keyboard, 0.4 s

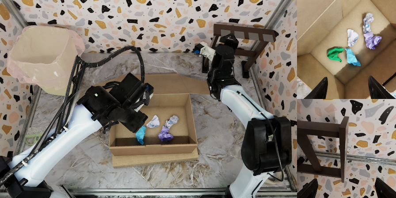R 322 586 575, 45 11 89, -1 -99 13, 87. L -50 625 273, 23 94 26, 74 0 -67, 60. Camera 850, 0 87 48, 100 0 0

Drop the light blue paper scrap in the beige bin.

-
